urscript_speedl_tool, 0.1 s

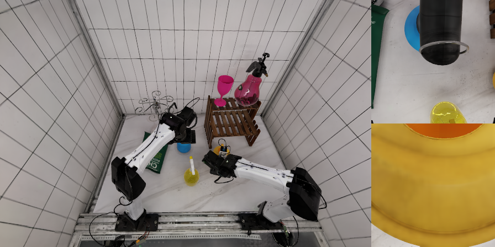R 197 793 358, 12 89 44, 97 -2 -23, 24. L -7 656 450, 10 94 34, 99 -10 -1, 92. Camera 894, 1 76 65, 100 -2 0

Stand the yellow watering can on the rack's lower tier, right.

speedl(in_tool([0.000, 0.000, 0.000, 0.00, 0.00, 0.00]), a=5) # right
rq_move(255) # right
speedl(in_tool([0.000, 0.000, 0.000, 0.00, 0.00, 0.00]), a=5) # left
rq_move(0) # left
